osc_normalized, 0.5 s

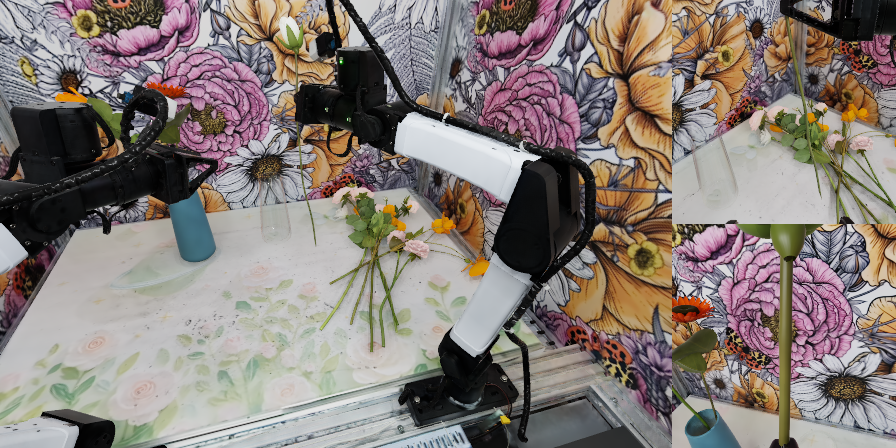R 417 -97 445, 91 41 -5, 39 -90 -20, 2. L 270 90 394, 64 -75 -17, -76 -65 0, 45. Camera -284 7 633, 80 -20 -57, -25 -97 0

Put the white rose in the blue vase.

[-0.210, 0.264, 0.123, -0.018, -0.176, 0.235, 1.00, 0.000, 0.000, 0.000, 0.000, 0.000, 0.000, 0.02]
